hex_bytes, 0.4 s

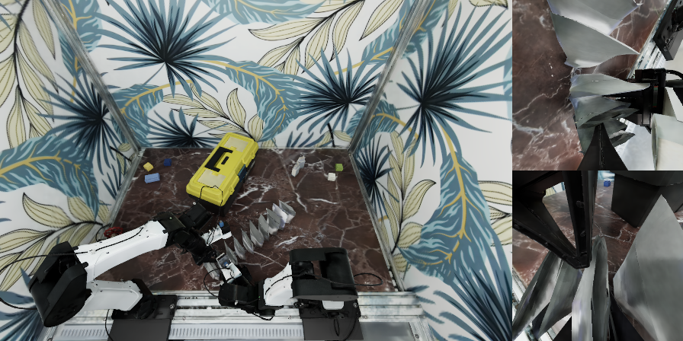R -104 857 234, -53 52 67, 78 -2 63, 21. L -138 803 248, 47 87 -17, 50 -42 -76, 0. Camera 894, 0 78 62, 100 0 0

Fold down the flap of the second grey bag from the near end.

800800800800800800EDB8097F48028017F67FEFFF
